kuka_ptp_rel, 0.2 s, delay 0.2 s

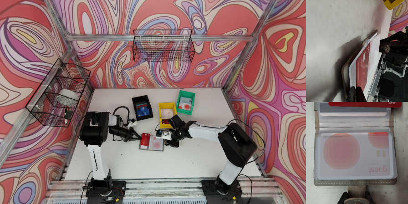R joints 39 101 56 -25 -20 -41, 246 -29 22, 4 47 -88, 99 -11 -1, 22. L joints -3 119 58 -46 64 16, 276 142 24, -15 -89 -43, -5 -43 90, 0. Camera -130 61 878, 64 -1 -77, -1 -100 0

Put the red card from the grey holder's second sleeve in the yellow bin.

R: PTP_REL {A1 -0.15, A2 0.07, A3 -0.04, A4 0.07, A5 -0.05, A6 -0.15}
R: GRIP(8.6)
L: PTP_REL {A1 0.13, A2 -0.37, A3 0.14, A4 -0.22, A5 -0.18, A6 0.16}
L: GRIP(0.0)
